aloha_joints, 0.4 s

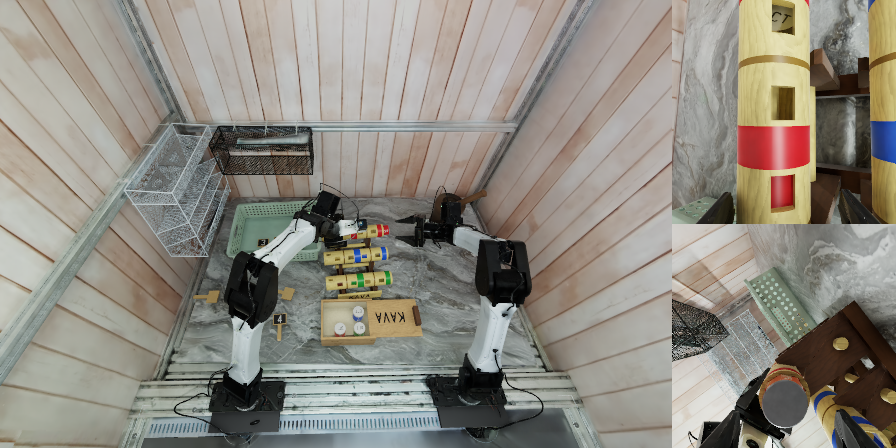R joints -3 122 82 -8 -66 76, 489 -176 128, 32 90 -30, -59 -6 -80, 57. L joints -27 119 101 -36 12 59, 460 25 143, 41 -45 -80, -91 -8 -41, 62. Camera -118 62 904, 63 -1 -77, -2 -100 0
[-0.473, 2.072, 1.762, -0.636, 0.213, 1.035, 0.67, -0.049, 2.133, 1.436, -0.148, -1.144, 1.329, 0.61]

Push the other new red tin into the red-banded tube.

[-0.509, 1.878, 1.614, -0.680, 0.137, 0.853, 0.67, -0.124, 1.920, 1.274, -0.359, -1.201, 1.138, 0.62]
